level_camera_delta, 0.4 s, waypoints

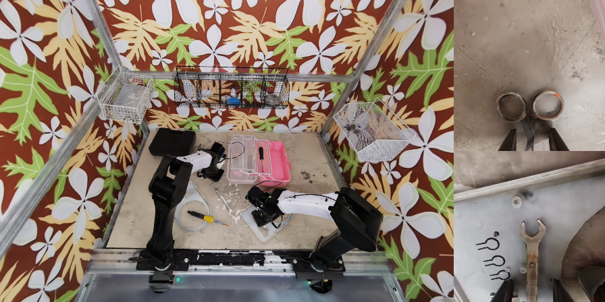R 170 848 293, -4 100 8, 91 0 41, 32. L -54 850 510, 8 98 16, 87 1 -50, 30. Camera 865, 1 77 63, 100 -1 0

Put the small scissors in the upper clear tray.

R500501500500500500468 L499500499500500500470
